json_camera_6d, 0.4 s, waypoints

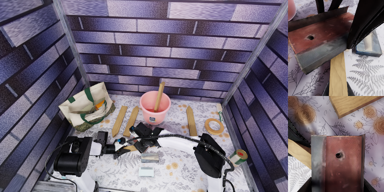R -21 298 856, -31 43 85, 65 -55 52, 62. L -101 338 873, 88 18 44, 21 70 -69, 18. Camera 885, 1 -70 -71
{"right": {"position": [-0.021, 0.298, 0.856], "rotation": [-0.689, -0.716, 0.108, 0.653, -0.550, 0.521], "gripper": 0.062}, "left": {"position": [-0.101, 0.338, 0.873], "rotation": [0.430, -0.696, -0.575, 0.209, 0.696, -0.687], "gripper": 0.018}}

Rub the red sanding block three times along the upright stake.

{"right": {"position": [0.008, 0.304, 0.856], "rotation": [-0.728, -0.677, 0.107, 0.614, -0.575, 0.540], "gripper": 0.043}, "left": {"position": [-0.101, 0.338, 0.873], "rotation": [0.430, -0.696, -0.575, 0.209, 0.696, -0.687], "gripper": 0.000}}
